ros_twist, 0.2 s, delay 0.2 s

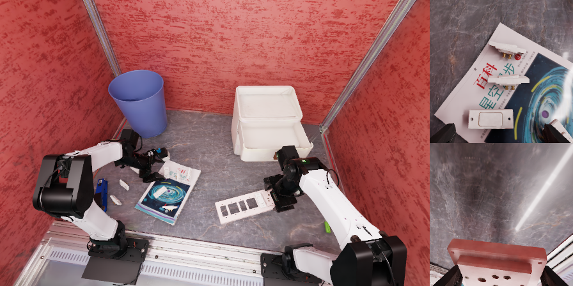R 197 -229 132, 4 17 -99, -93 -36 -9, 69. L 301 218 82, 19 -63 -75, -96 -28 0, 79. Camera -114 -32 821, 62 4 -78, 10 -99 2

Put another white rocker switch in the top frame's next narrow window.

right_twist: {linear: {x: 0.000, y: 0.000, z: 0.000}, angular: {x: 0.00, y: 0.00, z: 0.00}}
right_gripper: {position: 0.054}
left_twist: {linear: {x: 0.020, y: 0.019, z: -0.010}, angular: {x: -0.04, y: 0.01, z: 0.00}}
left_gripper: {position: 0.079}
